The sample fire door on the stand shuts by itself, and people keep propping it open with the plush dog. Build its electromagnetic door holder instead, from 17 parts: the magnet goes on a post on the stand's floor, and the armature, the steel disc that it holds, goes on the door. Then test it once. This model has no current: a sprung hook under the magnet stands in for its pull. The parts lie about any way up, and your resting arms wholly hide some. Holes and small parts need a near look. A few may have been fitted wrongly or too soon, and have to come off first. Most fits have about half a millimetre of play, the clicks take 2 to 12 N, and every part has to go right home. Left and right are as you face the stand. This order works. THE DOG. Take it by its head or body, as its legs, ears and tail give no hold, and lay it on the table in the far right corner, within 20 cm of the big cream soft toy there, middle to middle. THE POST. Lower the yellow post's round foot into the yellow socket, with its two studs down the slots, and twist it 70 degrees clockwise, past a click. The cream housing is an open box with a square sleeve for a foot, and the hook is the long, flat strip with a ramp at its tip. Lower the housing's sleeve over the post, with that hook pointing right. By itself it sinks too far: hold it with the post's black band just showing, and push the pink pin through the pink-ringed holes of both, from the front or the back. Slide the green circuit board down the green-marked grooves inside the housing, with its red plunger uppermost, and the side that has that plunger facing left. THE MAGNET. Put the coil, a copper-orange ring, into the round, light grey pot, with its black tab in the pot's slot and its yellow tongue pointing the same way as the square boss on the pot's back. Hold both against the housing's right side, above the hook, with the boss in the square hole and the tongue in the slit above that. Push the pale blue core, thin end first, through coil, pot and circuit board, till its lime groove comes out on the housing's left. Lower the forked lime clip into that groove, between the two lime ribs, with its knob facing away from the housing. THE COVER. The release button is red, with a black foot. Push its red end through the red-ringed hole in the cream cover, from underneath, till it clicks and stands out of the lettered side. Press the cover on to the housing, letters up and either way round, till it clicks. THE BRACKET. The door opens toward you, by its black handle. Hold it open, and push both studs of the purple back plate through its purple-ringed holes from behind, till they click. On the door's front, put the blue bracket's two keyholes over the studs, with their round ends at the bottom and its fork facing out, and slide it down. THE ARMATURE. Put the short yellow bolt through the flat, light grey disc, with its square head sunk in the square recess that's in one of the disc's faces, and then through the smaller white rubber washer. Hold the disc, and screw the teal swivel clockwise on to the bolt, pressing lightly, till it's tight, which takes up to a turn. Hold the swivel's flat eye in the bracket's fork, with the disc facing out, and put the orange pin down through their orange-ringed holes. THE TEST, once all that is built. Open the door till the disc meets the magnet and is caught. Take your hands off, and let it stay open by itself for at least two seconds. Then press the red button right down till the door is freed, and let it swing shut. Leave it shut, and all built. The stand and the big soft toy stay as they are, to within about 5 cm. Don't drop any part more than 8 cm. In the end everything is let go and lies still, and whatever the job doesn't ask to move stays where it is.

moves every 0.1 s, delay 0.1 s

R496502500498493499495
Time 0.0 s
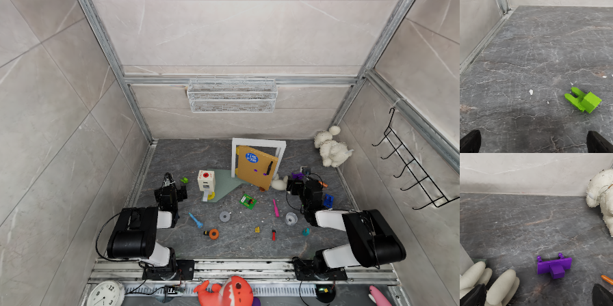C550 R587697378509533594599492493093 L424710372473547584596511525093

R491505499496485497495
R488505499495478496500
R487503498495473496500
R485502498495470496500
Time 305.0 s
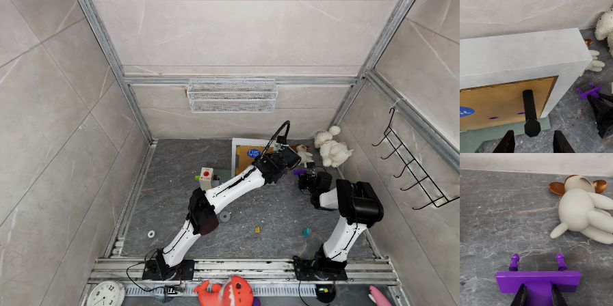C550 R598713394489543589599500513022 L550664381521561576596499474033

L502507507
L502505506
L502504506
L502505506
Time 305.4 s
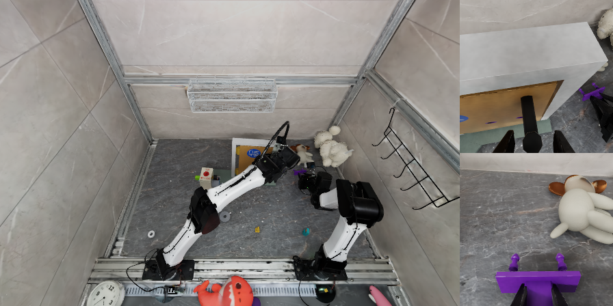C550 R598713394489543589599500513022 L551667383521561576596500473033

L501504505
L501501504
L500499502
L501499501
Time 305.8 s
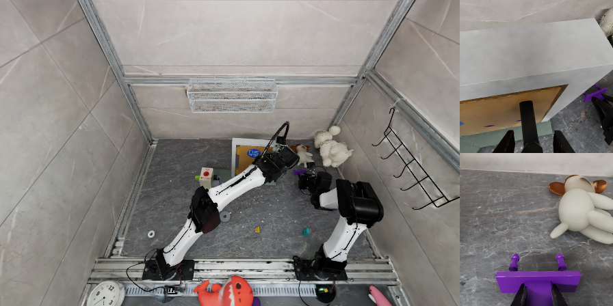C550 R598713394489543589599500513022 L551668384521562576596500473033

hold
hold
L500499501500499500467
L500499501500499500467
L499500500500499501487
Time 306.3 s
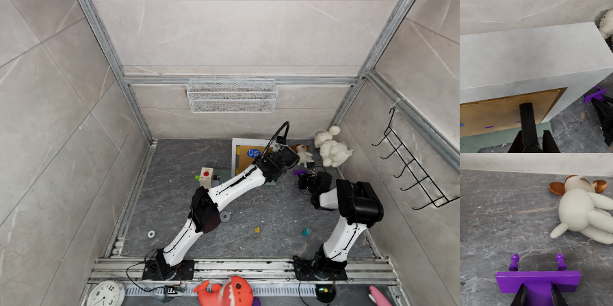C550 R598713394489543589599500513022 L551668385521561576596500474013

L501500500500500500488
L501500500500500500488
L501500500500500500488
hold
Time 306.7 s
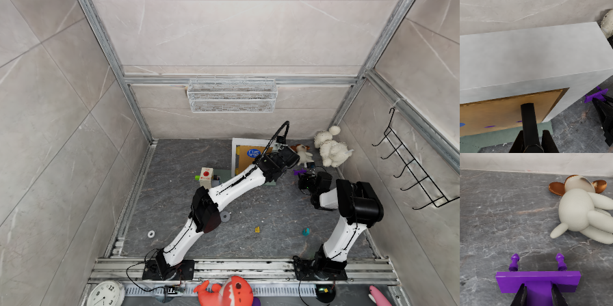C550 R598713394489543589599500513022 L551668385520562576597500474013

hold
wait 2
L499500491500505500490
L497500483500510500490
L492501473500517500490
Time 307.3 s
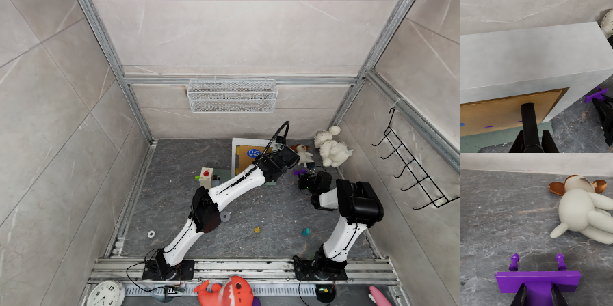C550 R598713394489543589599500513022 L551668384521561576596500473013

L487501465500522501490
L482501461499525501490
L479501460499526501490
L475501461499526502490
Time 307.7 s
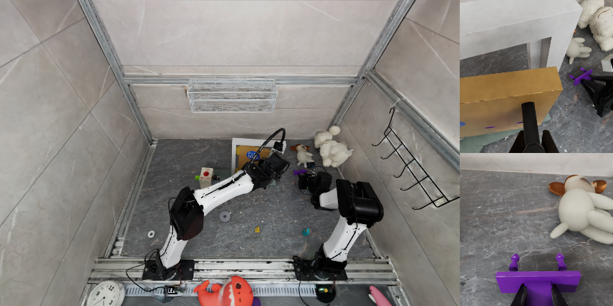C550 R598713394489543589599500513022 L548668376537560571589500454013

L471501461499527502490
L468501463498527502490
L465501464498527503490
L461501466499526503490
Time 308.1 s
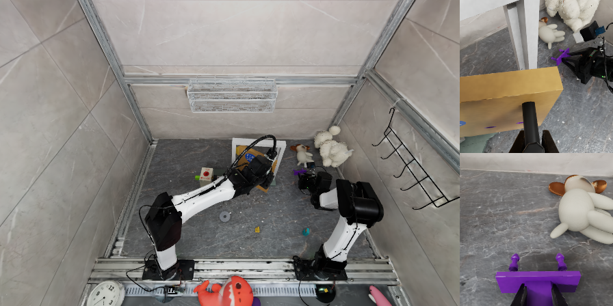C550 R598713394489543589599500513022 L541668366555559559573500432012

L458501468499526503490
L455501471499526503490
L453502474499526503490
L450502478499525503490
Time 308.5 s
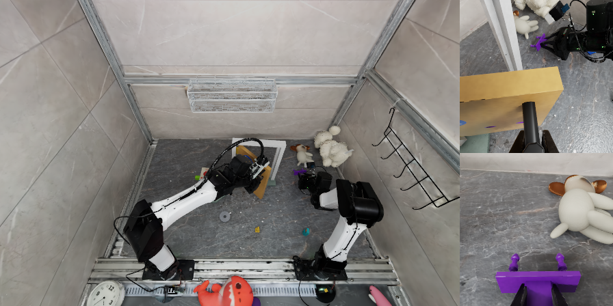C550 R598713394489543589599500513022 L532668359569559541551500414012

L447502481499525503490
L446502485500524503490
L446502489500522503490
L457501493500514503490
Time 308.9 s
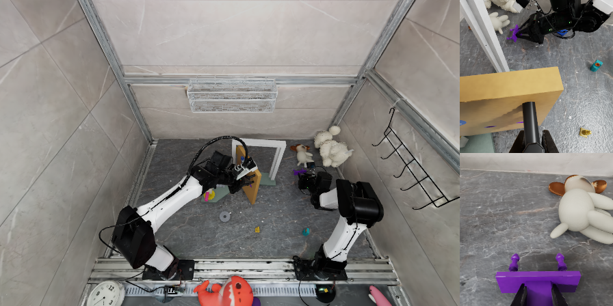C550 R598713394489543589599500513022 L520668354578559519524500403012

L460501496500512504490
L464501499500510504490
L465501500500510504490
L473501500500506503490
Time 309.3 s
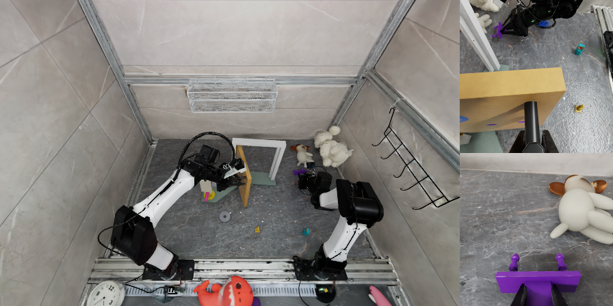C550 R598713394489543589599500513022 L511668353581559506507500400012

L475500501500504503490
L477501502500504503490
L477501503500504503490
L478501503500503503490
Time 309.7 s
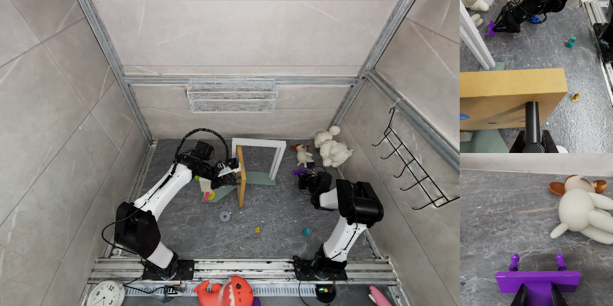C550 R598713394489543589599500513022 L506668354580559499499500400012

L481501503500501503490
L481501503500501503490
L481501504500501503490
L482501503500502502490
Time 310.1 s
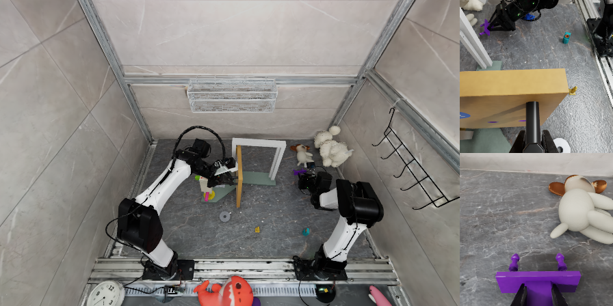C550 R598713394489543589599500513022 L503668354580560495493500400012

L484501503
L487500502
L488501502500498502490
L490501502500498502490
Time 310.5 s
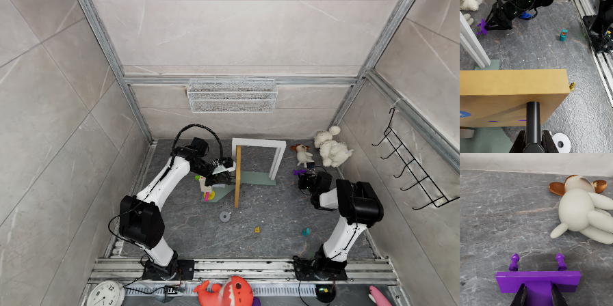C550 R598713394489543589599500513022 L502668354580560492490500400012

L491500502500498502490
L491500502500498502490
L492500501
L494500501
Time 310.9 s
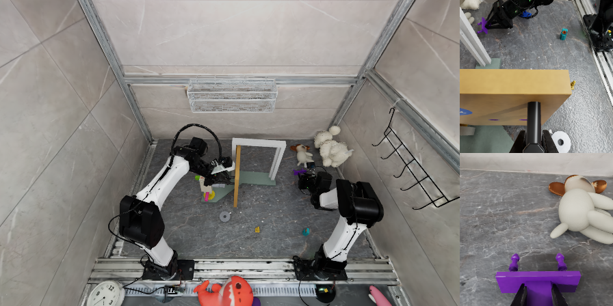C550 R598713394489543589599500513022 L500668355579560492491500400012

L496500500
L497500500
L497500500
L497500500
R491497488502492500490 L497500500
R482494476504484501490 L498500500
R482494475504485501490 L498500500
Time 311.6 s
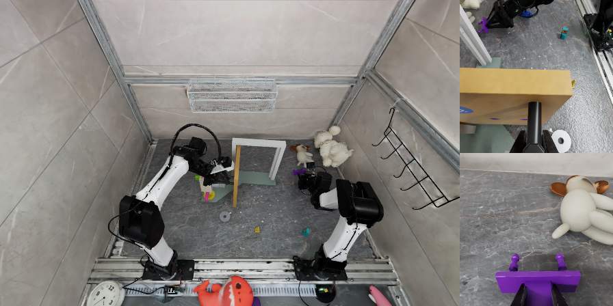C550 R597713393486543589599500516021 L500668355579560493491500400012

R478488472505483501490 L498500500
R476480472507482502490 L498500500
R478480473507483502490 L498500500
R474484470505482502490 L498500499
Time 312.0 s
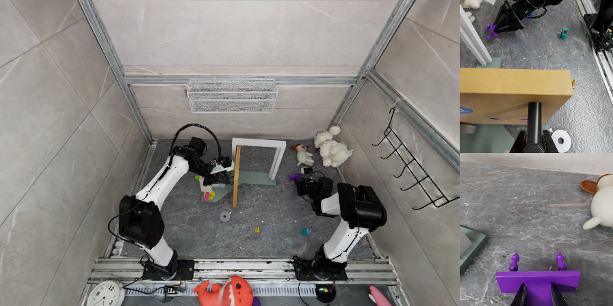C550 R589712385470541586595502532022 L500668355579560493491500400012

R470488469503481503490
R469491469501482503490
R467490467501480504490
R464490465501479504490
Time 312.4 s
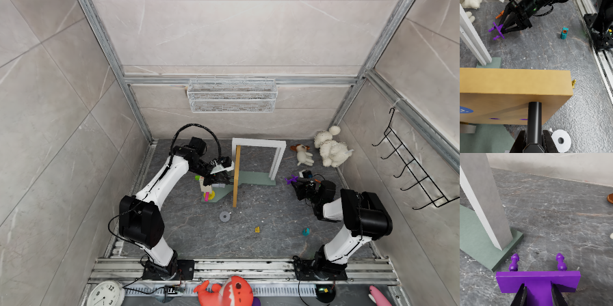C550 R582707378456536582589503546022 L500668355579560493491500400012

R471494470500482503490
R469494469500481504490
R467493468500480504490
R461488468501477504490
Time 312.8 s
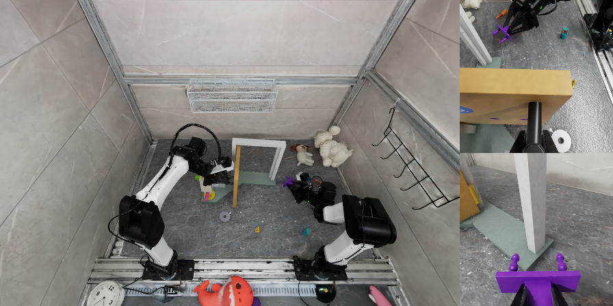C550 R574703372442531575579503561022 L500668355579560493491500400012

R458482472503475504490
R458483474503475505490
R458484475502475505490
R458486478502475505490
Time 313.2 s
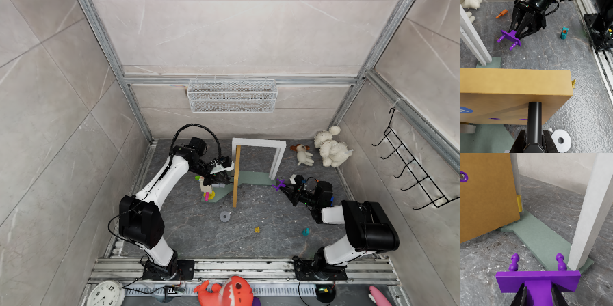C550 R562698365425525561563502577022 L500668355579560493491500400012

R458487480501475505490
R458487482501475505490
R458489484500475504490
R458491486500476504490
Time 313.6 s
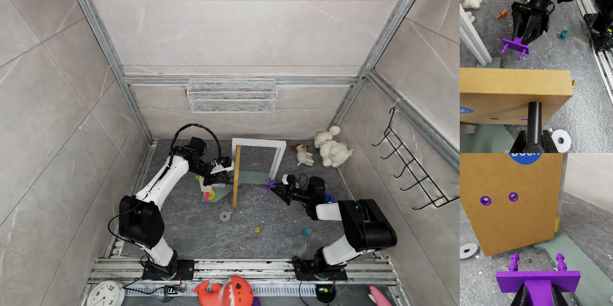C550 R548692361411518541542500591022 L500668355579560493491500400012

R458491489500476504490
R461493493498480503490
R466494497497484503490
R475496499496489502490
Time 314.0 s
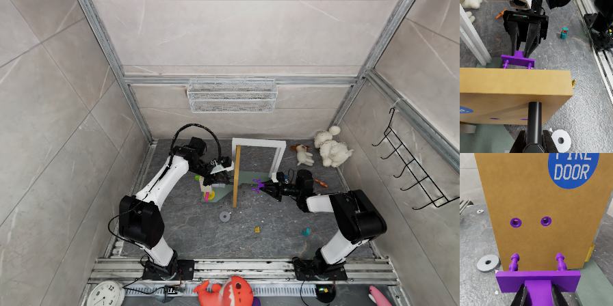C550 R534687360403513520520497598022 L500668355579560493491500400012

R480500501495494501490
R483502502495497500490
R485502503496499500490
R487503505497501499490
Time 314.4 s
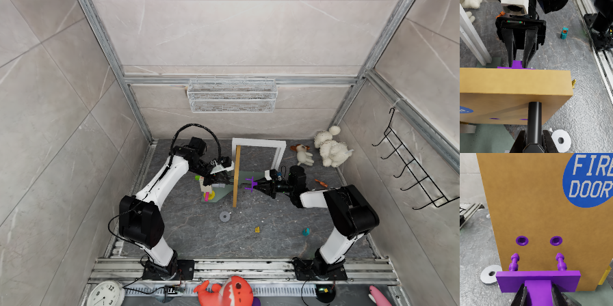C550 R527685361401511512512496599022 L500668355579560493491500400012

R492504506497502499490
R493505505496503499490
R493505505496502499490
R492506504495502499490
